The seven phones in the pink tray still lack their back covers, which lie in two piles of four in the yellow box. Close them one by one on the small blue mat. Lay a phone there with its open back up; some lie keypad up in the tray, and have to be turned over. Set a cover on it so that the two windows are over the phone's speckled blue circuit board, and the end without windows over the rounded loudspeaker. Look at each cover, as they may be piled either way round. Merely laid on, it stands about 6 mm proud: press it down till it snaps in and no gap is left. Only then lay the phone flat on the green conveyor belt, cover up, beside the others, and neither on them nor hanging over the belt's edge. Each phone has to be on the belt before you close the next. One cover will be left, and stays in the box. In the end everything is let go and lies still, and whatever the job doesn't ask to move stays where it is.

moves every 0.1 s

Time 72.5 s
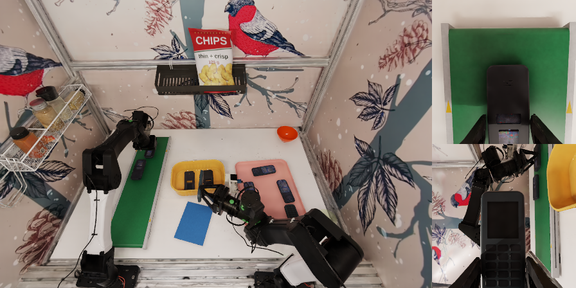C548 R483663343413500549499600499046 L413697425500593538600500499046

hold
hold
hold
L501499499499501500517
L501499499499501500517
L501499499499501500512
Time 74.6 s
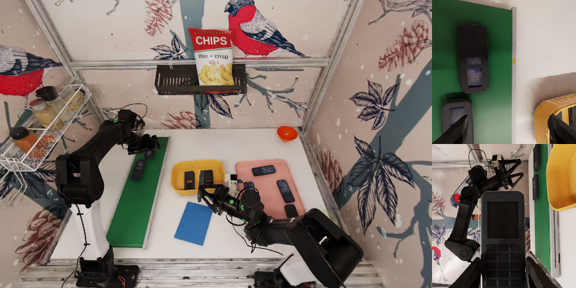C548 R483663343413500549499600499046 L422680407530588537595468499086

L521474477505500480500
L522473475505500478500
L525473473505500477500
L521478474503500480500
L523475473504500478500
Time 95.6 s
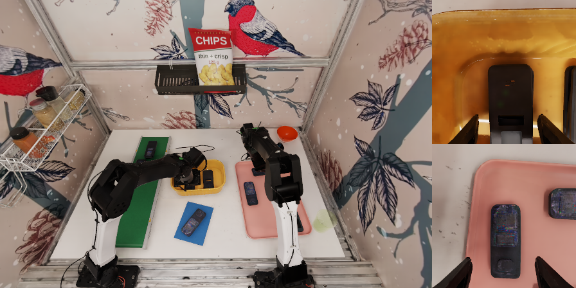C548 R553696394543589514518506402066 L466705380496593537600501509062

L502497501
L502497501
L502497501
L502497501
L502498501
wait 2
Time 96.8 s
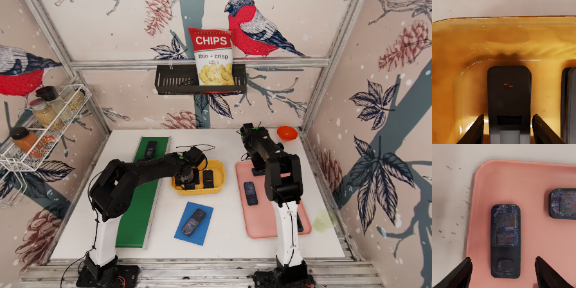C548 R553696394543589514518506402066 L466705380496593537600501509048

R502505500499500500500 L500500500500500499487
R502507500 L500500499500500500492
R502508501 L501494500502500499492
R503510501 L502487501503500498492
R504512501498501500500 L503480502504500497490
R504515501 L503472502505500496490
R504517502 L502457501504500497490
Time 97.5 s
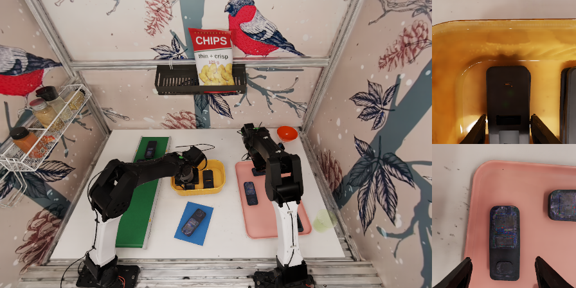C548 R554696394542590513518506402066 L466703380496593537600500509046

R503519502 L501444500502500498490
R502520501 L502448501
R502521500497500500500 L500450490501504499490
R502522501497500499500 L496456477498507502490
R503522501497500499500 L497457472497509502490
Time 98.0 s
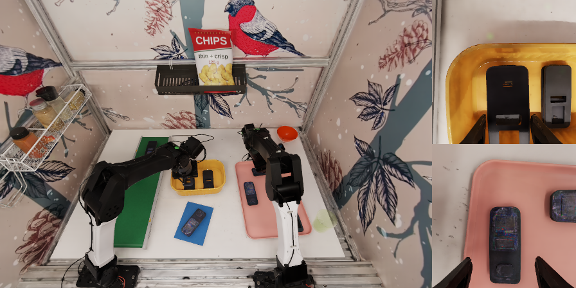C548 R554697394542590513518506402066 L466689379497593537600500508046

R502523501496500499500 L502465466499514501490
R503523500496501499500 L506474457501519500490
R503522500496501499500 L506485455501519500490
R502520501497501499500 L506492454501520500490
R502519501 L509494458502521499490
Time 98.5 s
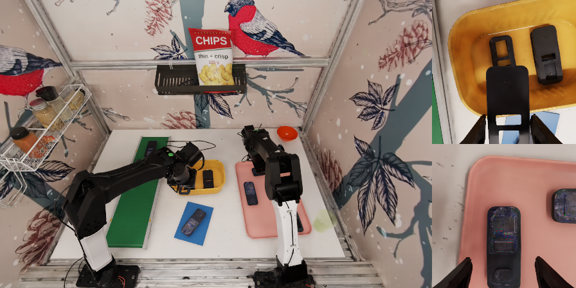C548 R555699394543590512518504402066 L466683363502594535599502489046

R502519501 L508494462502520498490
R502519501 L510492461503521497490
R502520501 L511491460503521497490
R502521500497501499500 L510493462503520497490
R502522500496501499500 L510499462502520497490
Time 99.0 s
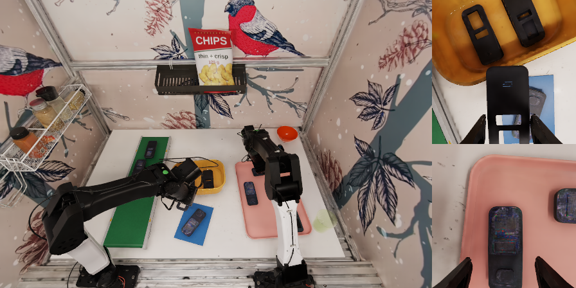C548 R555700394542590512518505402066 L469684347511594533594501466046

R502522499496501499500 L508506462502520497490
R502521500497501499500 L507510463502519498490
R502518501 L508514471502516497490
R502517501 L508514481503513496490
R502518501 L507514488503510496490
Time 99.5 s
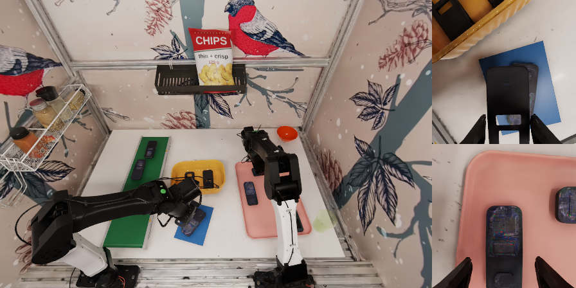C548 R555701394543590511518504402066 L469691334515595529586502449046

R502518500 L507511491503508495490
R502518500 L509506493504507495490
R502519499497501499500 L508502495503506495490
R502519499497501499500 L507500496503506495490
R502517499497501499500 L506501496503505496490
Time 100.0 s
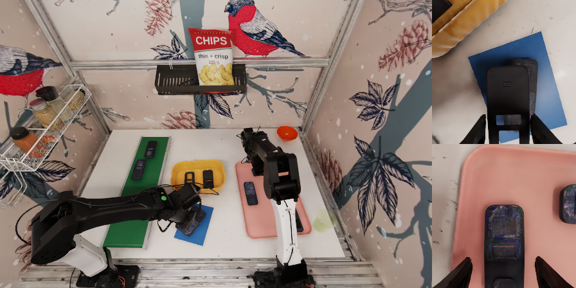C548 R555705394543590510518502402066 L469696333517594529584502445046

R502511500 L505502495503505496490
R501504500 L505502494502505497490
L505503495502505497490
L505500496502504497490
L504499496502504497490
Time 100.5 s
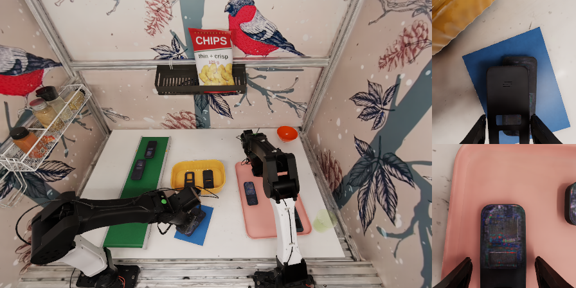C548 R555707394543590508518501402066 L469698332519594529582501443046

L504498496502504497490
L503498497502504498490
L503497497501503498490
L503496497501503498490
L502496497501503498490
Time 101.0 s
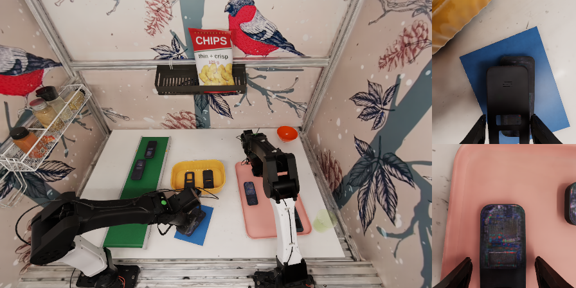C548 R555707394543590508517501402066 L470699331520593529581501442046

L502497498
L501498499
hold
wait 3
L504501501501499499490
L507502502501499498490
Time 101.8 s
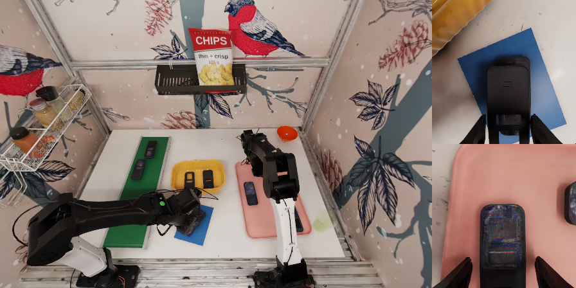C548 R555707394543590508517501401066 L471698331522593530580500440046

L509502503502499497490
L509503504502499497490
L509505504
L509506504501499498490
L508507504
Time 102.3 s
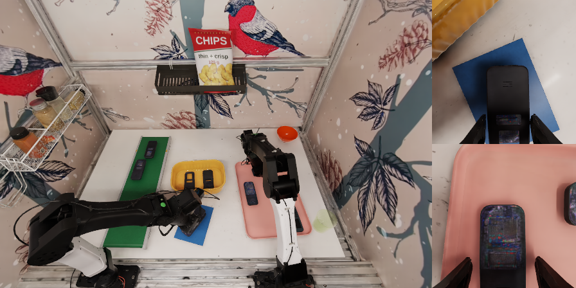C548 R555707394543590508517501401066 L474697331527591532579498439046

L505506503
L503506502
L502506501
L501506501
L501506501
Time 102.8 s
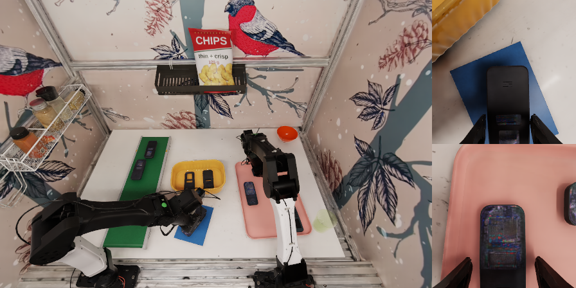C548 R555707394543590508517501401066 L475698332527591532579498439046

L501505501
L501502501
hold
L501498502
L501498502
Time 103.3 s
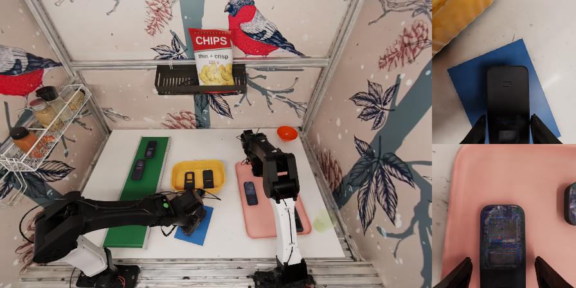C548 R555707394543590508517501401066 L475699332526591532580498440046

L501498501
L501498501
L501498501
L501498501
L501498501
L501498501
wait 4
L499502500
L498505500499500502490
L498507499
L497509499499500503490
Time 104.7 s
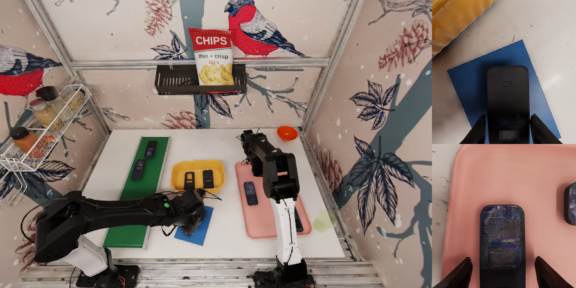C548 R555707394544590508517501401066 L475700332526591532580498440046

L497509499498500503490
L497509499498500503490
L497510498498500503490
L497510498498500503490
L496511498498500503490
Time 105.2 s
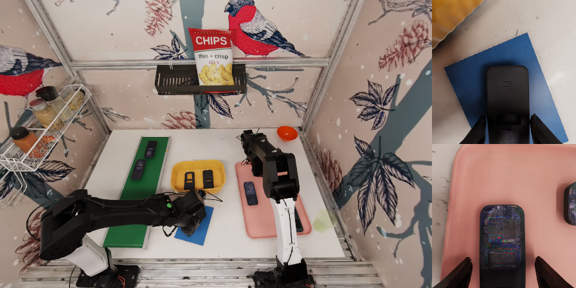C548 R555707394544590508517501401066 L474702332523592531580500440046

L494512496497500503490
L491516494497500505490
L489520492496500506490
L486525490494500507490
L482530488493500508490
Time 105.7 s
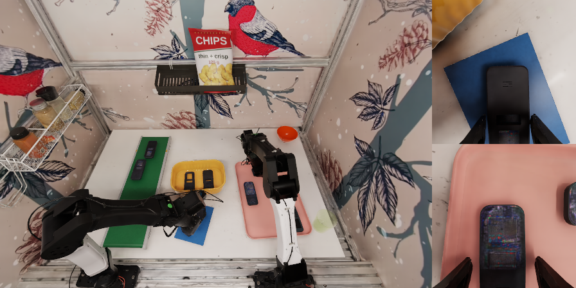C548 R555707394544590508517501401066 L475703332522592531580501441046

L483529488493500508490
L483528487493500508490
L487517490495500506490
L491510493496500503490
L493505495497500502490
L496501497498500501490
L496501497
L496501497
L496501497
L496502497
L496502497
L496502497
L496502496
L497501496
L497501496
L498501497
L498501497
L498501497
L498501498
L498501498
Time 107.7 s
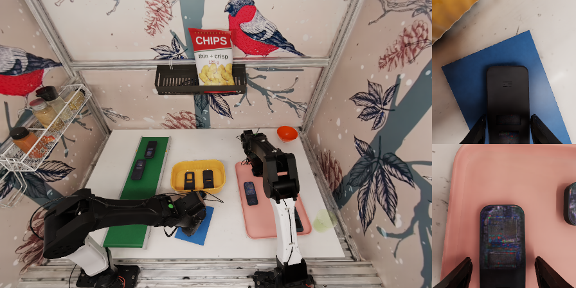C548 R555707394544590508517501401066 L475704332522593530580501441046

L498501499
hold
hold
hold
R500500501500500500471 L501496500501500498490
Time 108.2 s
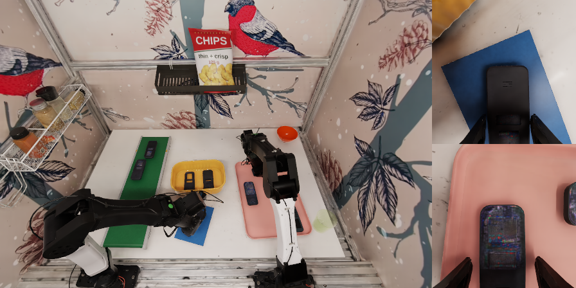C548 R555707394544590508517501401059 L474704331521593530580501441046

R500500501500500500471 L502490501502500497490
R500500500500500500485 L504482503504500494490
R500500500500499500492 L506475506505500492490
R500493502502500501492 L501470509506500492490
R500486504503500501492 L494467510505500494490
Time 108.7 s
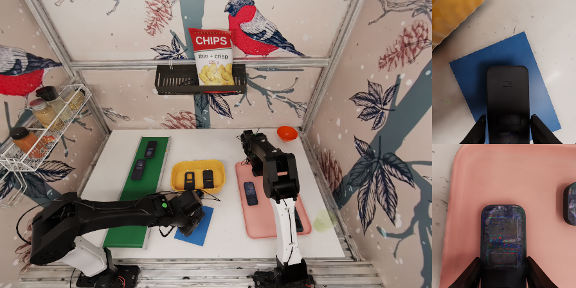C548 R555707394544590508517501401046 L473698330525592530580498440046

R499472503505500501490 L484467512504500497490
R500460502506500501490 L477467513503500500490
R500462502506499501490 L484474511
R500470502505499501490 L493479510503502500490
R499481503503500501490 L501484509504502498490
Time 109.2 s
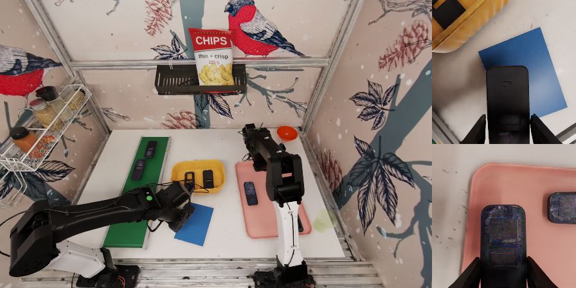C548 R555696394543589513517506402046 L464691331522593528581499441046

R500488502 L504485511504501497490
R499489503 L505483512505501496490
R499491504 L507483513505501496490
R499493504 L509483513506501495490
R499496504 L511484513506500495490
